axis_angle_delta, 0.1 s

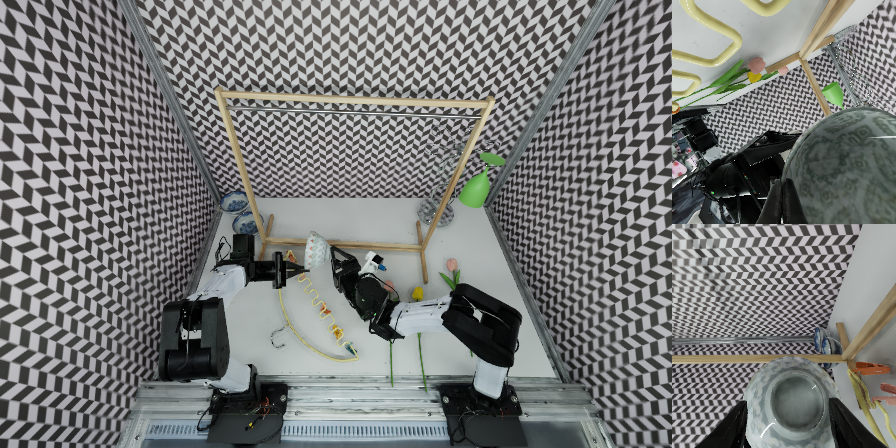R 331 80 203, 88 48 0, -1 0 -100, 58. L 305 168 172, 21 -93 -29, 89 6 46, 5. Camera -108 72 902, 62 0 -78, 0 -100 0

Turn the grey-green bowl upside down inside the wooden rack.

right position: 1.0 1.1 -0.6; rotation: -0.28 0.70 0.65 0.7; gripper: 5.8
left rotation: 0.09 -0.99 -0.08 0.1; gripper: 0.0
